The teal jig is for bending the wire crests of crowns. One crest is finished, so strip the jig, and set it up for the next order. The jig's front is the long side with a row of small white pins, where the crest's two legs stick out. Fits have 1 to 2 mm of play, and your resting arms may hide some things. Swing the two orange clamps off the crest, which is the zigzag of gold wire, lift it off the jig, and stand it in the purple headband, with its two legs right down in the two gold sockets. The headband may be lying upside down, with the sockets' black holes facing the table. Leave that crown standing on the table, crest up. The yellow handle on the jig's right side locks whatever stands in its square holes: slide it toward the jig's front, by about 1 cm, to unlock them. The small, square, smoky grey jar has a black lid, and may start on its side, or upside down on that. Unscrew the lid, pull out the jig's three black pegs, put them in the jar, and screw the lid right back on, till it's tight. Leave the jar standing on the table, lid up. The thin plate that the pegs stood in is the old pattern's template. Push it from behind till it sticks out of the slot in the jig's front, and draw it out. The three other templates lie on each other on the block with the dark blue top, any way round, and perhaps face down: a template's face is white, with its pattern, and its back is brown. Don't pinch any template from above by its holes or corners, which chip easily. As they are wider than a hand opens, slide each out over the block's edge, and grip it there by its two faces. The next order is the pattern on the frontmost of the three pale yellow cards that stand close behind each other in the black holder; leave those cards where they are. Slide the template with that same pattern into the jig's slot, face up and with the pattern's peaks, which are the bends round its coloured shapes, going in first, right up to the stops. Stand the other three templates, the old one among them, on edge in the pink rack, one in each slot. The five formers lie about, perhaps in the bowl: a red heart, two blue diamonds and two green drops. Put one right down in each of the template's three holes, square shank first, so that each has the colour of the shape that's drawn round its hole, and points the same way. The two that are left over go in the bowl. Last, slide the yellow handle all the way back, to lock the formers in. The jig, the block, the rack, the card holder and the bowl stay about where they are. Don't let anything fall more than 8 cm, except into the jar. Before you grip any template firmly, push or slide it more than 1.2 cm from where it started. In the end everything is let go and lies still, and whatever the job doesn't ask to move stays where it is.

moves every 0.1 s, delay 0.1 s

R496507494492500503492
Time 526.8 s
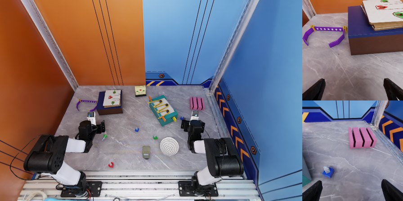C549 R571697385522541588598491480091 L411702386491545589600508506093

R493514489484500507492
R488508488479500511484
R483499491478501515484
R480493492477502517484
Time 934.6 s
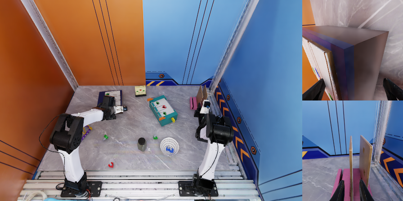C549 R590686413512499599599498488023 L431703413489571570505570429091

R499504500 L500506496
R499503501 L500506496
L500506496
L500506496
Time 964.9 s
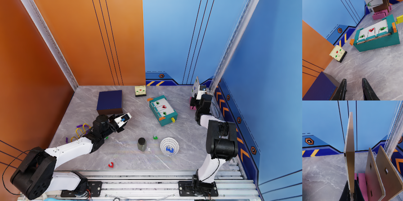C549 R579673422506526596600501494005 L465674375556531577555556438025

R510527503499504497496 L474535474477498503500
R509523503499504498496 L478532476480499503500
R508518503499503498496 L476532474479499503500
R507512503500503499496 L474535472477499503500
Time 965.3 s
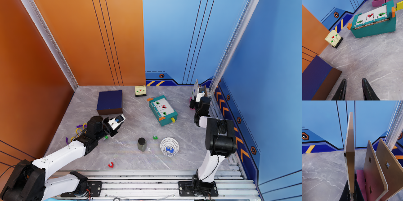C549 R580679422507527596600499493005 L457679370551544574557547433025

R507509503500503499496 L479531475480499502500
R506510503 L478531473479499502500
R506511503 L476534471477499502500
R506511503 L480529475481500502500
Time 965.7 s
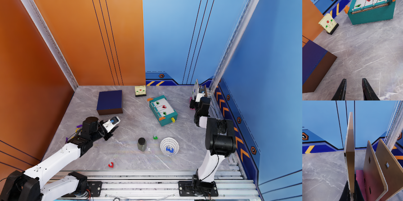C549 R580678422508526596600499492005 L448684365546557568561536429025

R505510502 L479527474480500502500
R504505502 L478527473479500502500
R503499501 L482521478483501502500
R502497501 L480518478483501502500
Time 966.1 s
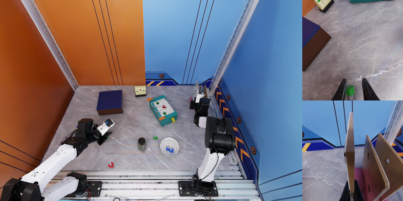C549 R581681423510528596599498490005 L438692358539571559566523428025

R500498501 L479516478483501502500
L483511482486501501500
L481513484486500501500
L480515485485500500500
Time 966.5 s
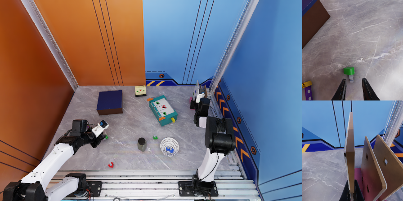C549 R582681423510527596599498490005 L430695354535579551569516429025

L482513488487500499500
L485513492489499499500
L490511494491500499500
L490510497492500499500
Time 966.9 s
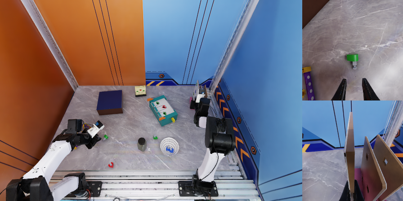C549 R582681423510527596599498490005 L422698352530584545573510433025

L492508499493500499500
L499509498494502498500
L504511497495504498500
L506512497495504498500
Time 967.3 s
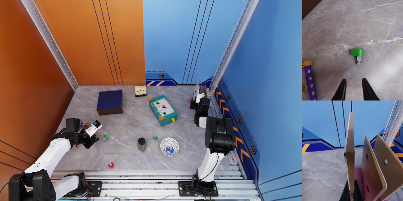C549 R582681423510527596599498490005 L420700352529586542575507435025

L508513497496504498500
L508514497496504498500
L508514497496504498500
L507514496496504498500
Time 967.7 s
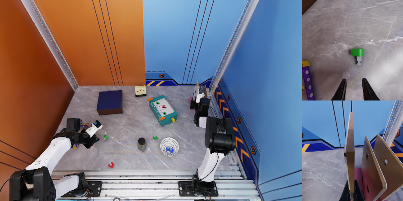C549 R582681423510527596599498490005 L420701353529586541575506434025

L507513495496504498500
L506512494496503498500
L506512493496503498500
L506512493496503498500
